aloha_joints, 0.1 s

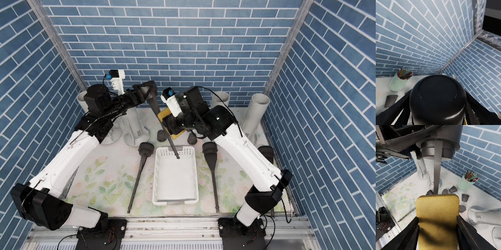R joints 46 94 118 -62 2 1, 307 -2 390, 57 54 -61, 68 -73 -1, 59. L joints -17 83 84 -1 24 -40, 418 102 446, 75 -66 -1, -50 -58 64, 86. Camera -128 -57 881, 64 -2 -77, -1 -100 1
[-0.297, 1.449, 1.461, -0.016, 0.412, -0.701, 0.93, 0.810, 1.645, 2.064, -1.078, 0.034, 0.017, 0.64]

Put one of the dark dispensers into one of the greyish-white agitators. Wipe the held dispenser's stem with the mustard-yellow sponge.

[-0.298, 1.440, 1.495, 0.055, 0.396, -0.710, 0.49, 0.804, 1.685, 2.045, -0.952, 0.019, -0.004, 0.20]
